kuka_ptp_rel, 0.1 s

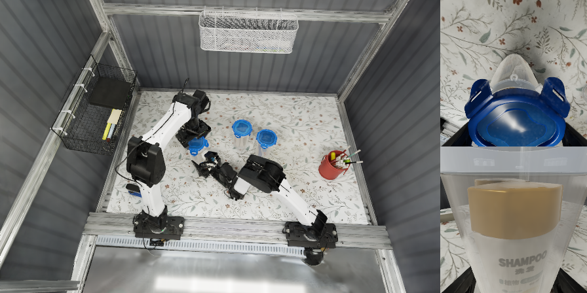R joints 60 145 61 83 11 -1, 308 166 42, 66 75 -2, 75 -66 1, 71. L joints -22 106 97 -81 0 -65, 319 176 166, 0 -1 -100, 68 -74 1, 86. Camera -190 39 1001, 50 3 -86, 5 -100 -1

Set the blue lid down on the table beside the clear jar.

R: GRIP(30.2)
L: PTP_REL {A1 2.30, A2 2.02, A3 4.21, A4 -2.16, A5 -0.10, A6 2.81}
L: GRIP(44.8)
